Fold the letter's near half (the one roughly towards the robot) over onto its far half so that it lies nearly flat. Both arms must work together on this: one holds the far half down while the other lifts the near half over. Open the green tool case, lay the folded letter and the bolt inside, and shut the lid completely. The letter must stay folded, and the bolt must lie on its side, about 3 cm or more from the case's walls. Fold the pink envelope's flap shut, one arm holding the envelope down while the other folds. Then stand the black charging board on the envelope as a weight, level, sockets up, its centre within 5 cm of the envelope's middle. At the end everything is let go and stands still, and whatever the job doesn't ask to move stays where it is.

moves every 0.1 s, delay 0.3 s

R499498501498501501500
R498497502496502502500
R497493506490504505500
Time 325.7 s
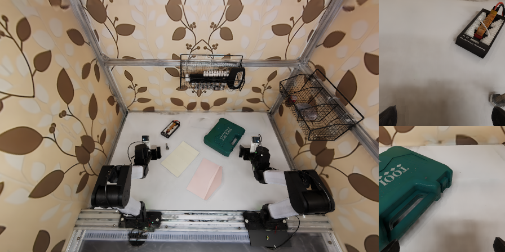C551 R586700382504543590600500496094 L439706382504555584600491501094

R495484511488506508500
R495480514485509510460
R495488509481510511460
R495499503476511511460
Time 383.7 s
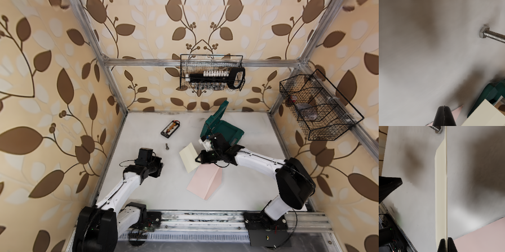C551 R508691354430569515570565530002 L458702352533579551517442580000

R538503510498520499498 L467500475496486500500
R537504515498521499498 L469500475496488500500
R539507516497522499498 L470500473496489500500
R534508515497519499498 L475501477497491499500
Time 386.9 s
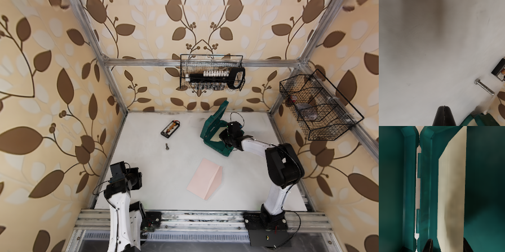C551 R550704403478573565565561454027 L433699337512580558487443581000

R504525495496502496500
R504524495496502496500
R504523495496501497500
R503520495497501497500
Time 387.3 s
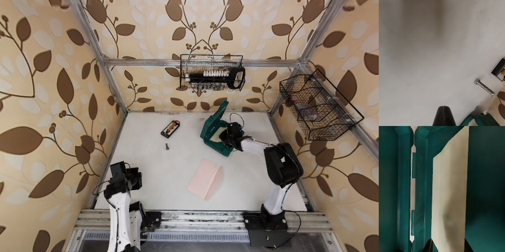C551 R550706403479574564565560453027 L433699337512580558487443581000

R503519496497501497500
R503519496497501497500
R503519496497501497500
R502517495497501498500
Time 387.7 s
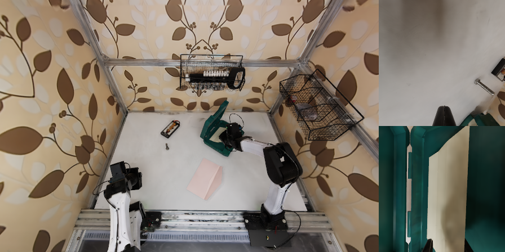C551 R550707403480574564566559453027 L433699337512580558487443581000

R501510497
R500502500
R500498502
R500498502
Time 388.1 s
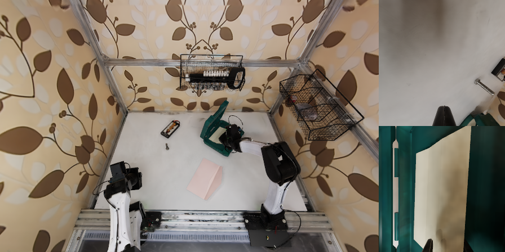C551 R551712401482576562567556451027 L433699337512580558487443581000

hold
hold
hold
R502498498
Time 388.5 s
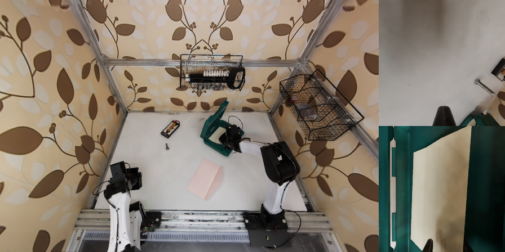C551 R551712401482576562567556451027 L433699337512580558487443581000

R503496497
R508492491
R512488486501500501500
R512475479504499504500
R510461477508499506500
R495452475513496504500
R480450474515493500500
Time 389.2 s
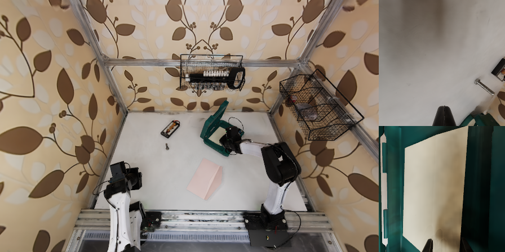C551 R553714398483578560567554449027 L433699337512580558487443581000

R468459476515492495522
R462468478514492491522
R469476482513495489512
R473480485512496488500
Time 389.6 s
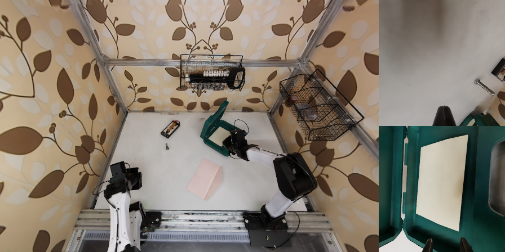C551 R552702389479571567568560457032 L433699337512580558487443581000

R473480487513497487500
R472480490514497488500
R469480492514497488500
R467482496514498488500
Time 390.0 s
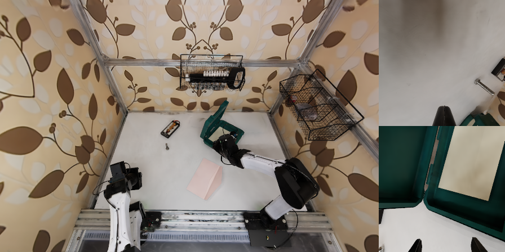C551 R538698382479566572578556471049 L433699337512580558487443581000

R466485498514498488500
R463487499514497488500
R463487500514497488500
R462486501514497488500
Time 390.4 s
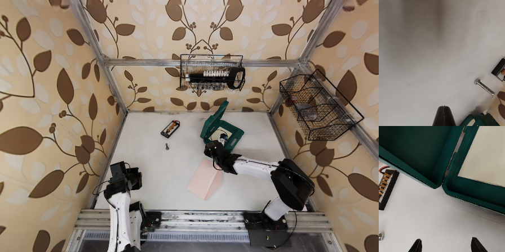C551 R525695377481560578586548483049 L433699337512580558487443581000

R460487501514497488500
R460488501514497488500
R460490501514497488500
R460493502513497488500
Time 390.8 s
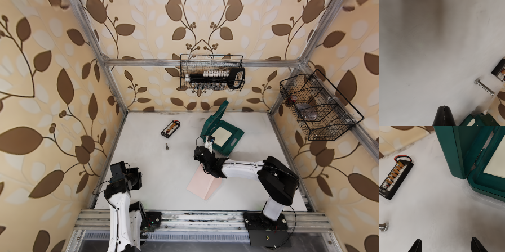C551 R512695374483554583592538494049 L433699337512580558487443581000

R459494503513497489500
R458495504512497489500
R458497505512497489500
R458498505512497489500
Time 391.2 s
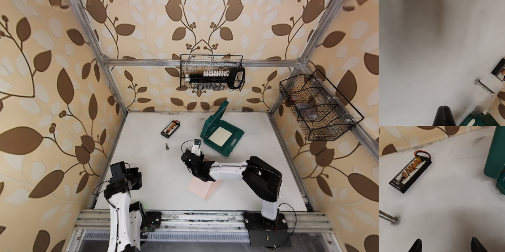C551 R497696373484546587596527504049 L433699337512580558487443581000

R459500505511497489500
R473498505508498492500
R476498505507498493500
R479497506507499494500
